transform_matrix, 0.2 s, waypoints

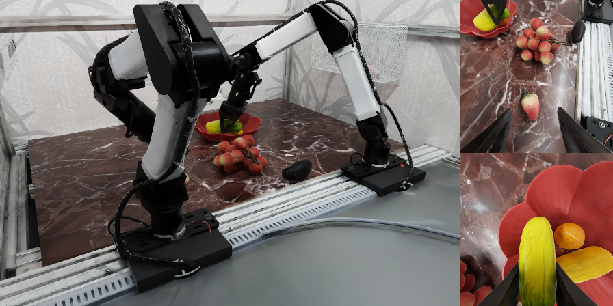R 388 -45 62, 24 25 -94, 70 -71 -1, 43. L 175 216 125, 16 -65 -74, -97 -26 2, 68. Camera -539 472 445, 79 -45 -41, -50 -87 0
right matrix: 0.669 0.703 0.243 0.388 0.658 -0.711 0.247 -0.045 0.346 -0.005 -0.938 0.062; gripper: 0.043
left matrix: 0.203 -0.965 0.163 0.175 -0.710 -0.260 -0.654 0.216 0.674 0.017 -0.739 0.125; gripper: 0.068

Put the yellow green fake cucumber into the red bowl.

right matrix: 0.657 0.708 0.260 0.396 0.656 -0.706 0.267 -0.040 0.373 -0.005 -0.928 0.061; gripper: 0.038
left matrix: 0.203 -0.965 0.164 0.175 -0.711 -0.260 -0.654 0.216 0.674 0.016 -0.739 0.125; gripper: 0.069
